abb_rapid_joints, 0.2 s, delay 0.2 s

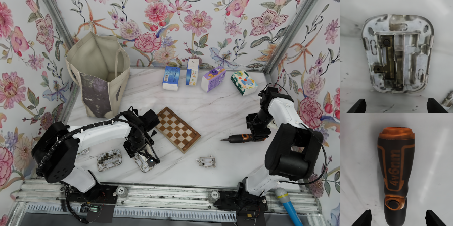R joints -14 93 67 -63 0 67, 276 -371 82, 2 0 -100, -99 -15 -1, 62. L joints -44 89 56 -56 0 97, 181 127 53, 1 0 -100, -62 78 0, 68. Camera -150 -14 859, 55 2 -83, 4 -100 0
T_ROB_R: MoveAbsJ [-14.3,93.5,67.3,-62.8,-0.2,67.3], vmax, fine, tool0;
T_ROB_R: g_MoveTo 61.6;
T_ROB_L: MoveAbsJ [-44.3,88.7,55.6,-56.2,0.0,97.4], vmax, fine, tool0;
T_ROB_L: g_MoveTo 68.3;

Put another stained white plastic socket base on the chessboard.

T_ROB_R: g_MoveTo 62.0;
T_ROB_L: MoveAbsJ [-44.5,88.6,55.5,-56.7,-0.2,97.2], vmax, fine, tool0;
T_ROB_L: g_MoveTo 69.4;
